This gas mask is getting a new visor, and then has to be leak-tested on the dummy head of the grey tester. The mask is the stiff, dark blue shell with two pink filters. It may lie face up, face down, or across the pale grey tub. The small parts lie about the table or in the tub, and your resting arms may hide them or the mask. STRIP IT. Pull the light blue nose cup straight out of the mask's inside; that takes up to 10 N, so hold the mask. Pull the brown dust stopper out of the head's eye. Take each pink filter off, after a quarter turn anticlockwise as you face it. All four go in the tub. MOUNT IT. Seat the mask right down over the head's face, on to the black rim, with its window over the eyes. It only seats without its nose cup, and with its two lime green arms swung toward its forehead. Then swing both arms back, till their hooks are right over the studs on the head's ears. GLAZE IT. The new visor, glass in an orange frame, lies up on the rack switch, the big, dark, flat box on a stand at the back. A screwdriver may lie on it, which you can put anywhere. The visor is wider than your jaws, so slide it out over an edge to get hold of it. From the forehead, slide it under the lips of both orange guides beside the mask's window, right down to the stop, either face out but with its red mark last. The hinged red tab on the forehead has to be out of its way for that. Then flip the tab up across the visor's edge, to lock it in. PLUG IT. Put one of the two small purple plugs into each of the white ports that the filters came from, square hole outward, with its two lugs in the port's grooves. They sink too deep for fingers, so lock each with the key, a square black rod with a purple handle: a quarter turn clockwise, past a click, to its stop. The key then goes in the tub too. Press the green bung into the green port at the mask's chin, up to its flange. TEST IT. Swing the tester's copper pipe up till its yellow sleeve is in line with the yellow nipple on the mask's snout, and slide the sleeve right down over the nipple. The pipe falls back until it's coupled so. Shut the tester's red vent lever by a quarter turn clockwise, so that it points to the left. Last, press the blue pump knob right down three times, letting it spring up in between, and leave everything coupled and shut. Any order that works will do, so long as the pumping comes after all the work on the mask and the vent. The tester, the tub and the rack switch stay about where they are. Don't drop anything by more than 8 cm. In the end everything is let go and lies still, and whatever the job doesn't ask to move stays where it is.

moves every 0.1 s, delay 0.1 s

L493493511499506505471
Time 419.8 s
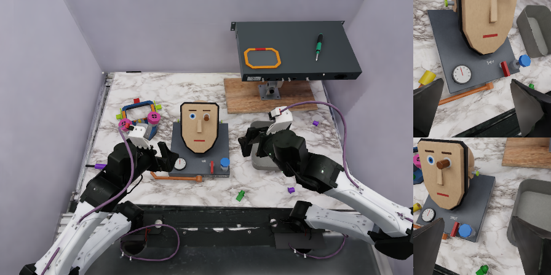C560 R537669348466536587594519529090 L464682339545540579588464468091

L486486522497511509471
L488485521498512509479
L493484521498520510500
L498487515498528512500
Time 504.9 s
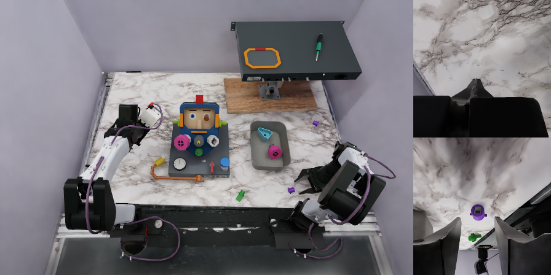C560 R593732323475597494521499402044 L430712375503578563575539447000

R494507502
R494507502
R495508502
R495507502
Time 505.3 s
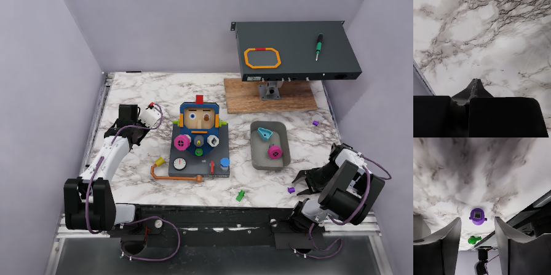C560 R591734323474596494521499402044 L430712375503578563575539447000

R495507502
R494507502
R494507502
R494507501
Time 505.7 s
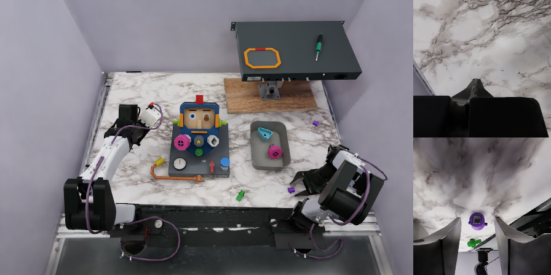C560 R589736323475597494521499402044 L430712375503578563575539447000

R496505502501499500500
R498502502
R499500503
R499500502
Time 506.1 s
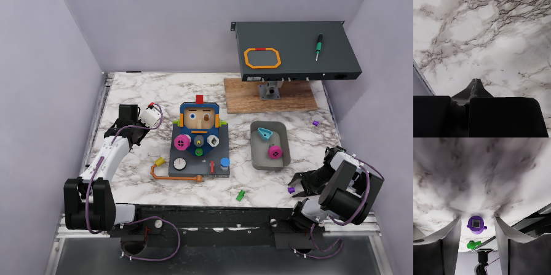C560 R588738322474596494520499402044 L430712375503578563575539447000

R499500502
R499500502
R499500502
hold
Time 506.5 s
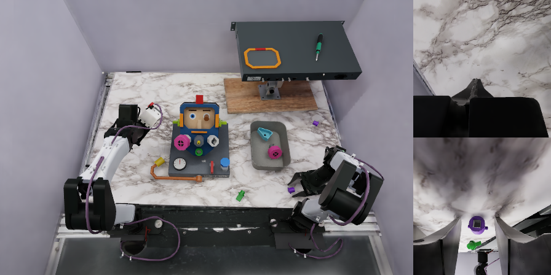C560 R588738323474596494521499402044 L430712375503578563575539447000

R500500501500499499463
R500499501500500499463
R501499500500500499474
R501499500500500499489
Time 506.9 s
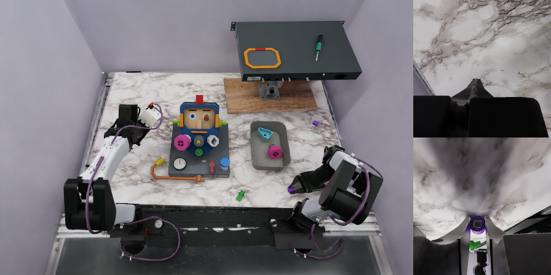C560 R587738323474596493522499402019 L430712375503578563575539447000

R502499500500500499489
R502500501500500499489
R502500501
R502500501
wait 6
R501491501
R501482501
R501474501
R499469499
R490471496503493502490
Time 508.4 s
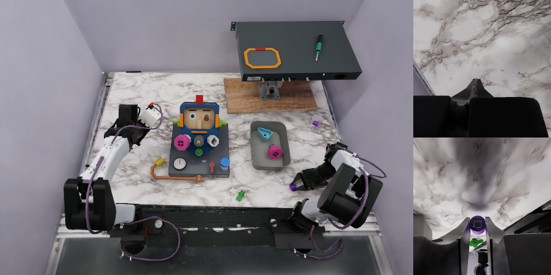C560 R589734325477597497522502402019 L430712375503578563575539447000

R482474496507487503490
R475477497511481503490
R473477500514478504490
R473478502516478504490
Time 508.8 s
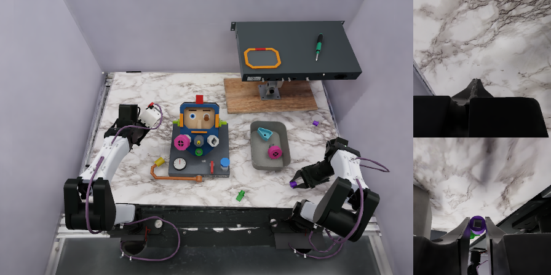C560 R586727326479598503532510406019 L430712375503578563575539447000

R474478504517477505490
R474479505517477504490
R474479506517476504490
R475480507518476504490
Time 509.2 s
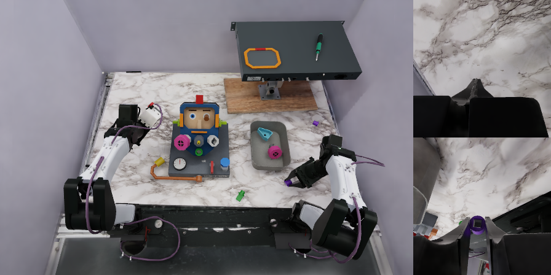C560 R579721327477596514551524417019 L430712375503578563575539447000

R476480508519476503490
R476481509519476503490
R476481511520476503490
R477481513521476503490
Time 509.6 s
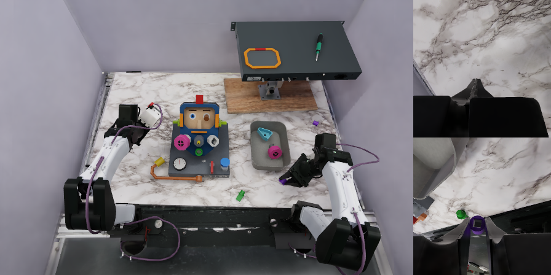C560 R572717327472593522567536435019 L430712375503578563575539447000

R477481515522476502490
R477480516524476502490
R477479517524476502490
R477479518525476502490
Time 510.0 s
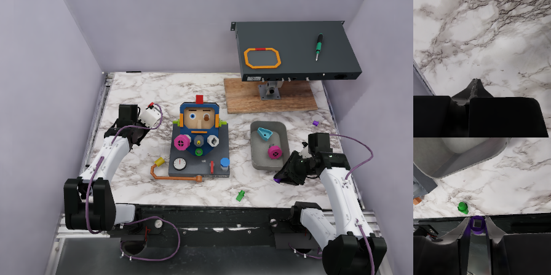C560 R566713329466589531579545458019 L430712375503578563575539447000

R477480518525476502490
R476479519526476502490
R476480519526476502490
R476480519526476502490
